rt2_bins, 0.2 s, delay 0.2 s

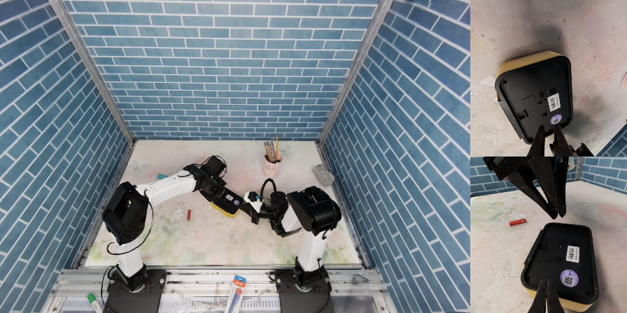R 279 -82 66, 33 91 -26, 93 -36 -5, 0. L 331 12 102, 26 -30 -92, 65 -65 40, 9. Camera -135 -42 899, 65 -1 -76, -1 -100 1

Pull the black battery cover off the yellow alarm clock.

0 128 128 128 128 128 128 255 127 128 126 128 128 127 230
